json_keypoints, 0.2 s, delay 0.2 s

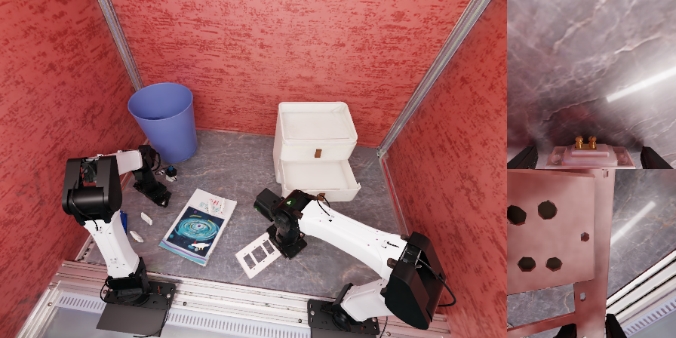R 144 -114 123, -2 -2 -100, -73 -68 3, 20. L 329 374 17, -2 0 -100, -48 -88 1, 79. Camera -114 -32 821, 62 4 -78, 10 -99 2
{"right": {"points": [146.8, -111.3, 242.8, 158.4, -100.7, 122.2, 129.5, -127.8, 123.6]}, "left": {"points": [331.3, 374.2, 136.6, 305.4, 330.4, 17.2, 352.9, 417.3, 16.1]}}

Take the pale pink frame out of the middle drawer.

{"right": {"points": [158.1, -132.9, 217.2, 160.4, -140.3, 96.6, 134.0, -151.0, 100.2]}, "left": {"points": [331.6, 374.3, 136.6, 305.6, 330.6, 17.2, 352.8, 417.3, 16.1]}}
